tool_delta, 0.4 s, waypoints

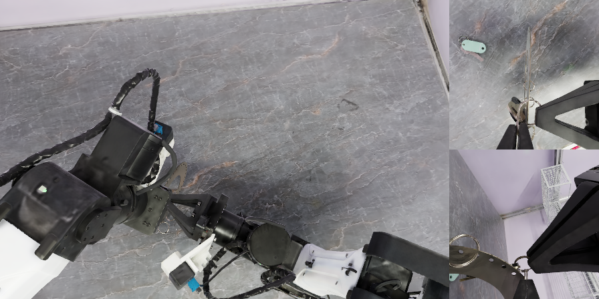R -95 584 110, -90 -7 43, 17 -96 21, 2. L -125 562 112, 11 97 23, 91 -1 -41, 2. Camera 741, 0 94 33, 100 0 0

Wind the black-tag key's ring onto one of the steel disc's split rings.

R500476493508500501498 L501500499500499500498
